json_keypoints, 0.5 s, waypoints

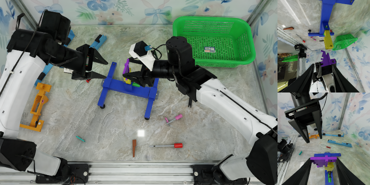R 330 39 277, 22 92 -31, 97 -25 -3, 60. L 317 126 288, 10 -69 -72, 97 -9 22, 46. Camera -2 0 844, 39 1 -92, 0 -100 -1
{"right": {"points": [303.4, -72.1, 314.0, 291.4, 48.6, 278.0, 369.2, 28.9, 275.5]}, "left": {"points": [305.0, 208.5, 373.6, 349.1, 122.7, 295.0, 284.9, 128.4, 280.5]}}

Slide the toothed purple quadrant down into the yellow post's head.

{"right": {"points": [306.3, -68.4, 314.2, 315.6, 48.5, 282.0, 354.1, 38.7, 282.0]}, "left": {"points": [305.0, 208.5, 373.6, 348.9, 122.7, 294.9, 285.1, 128.3, 280.6]}}
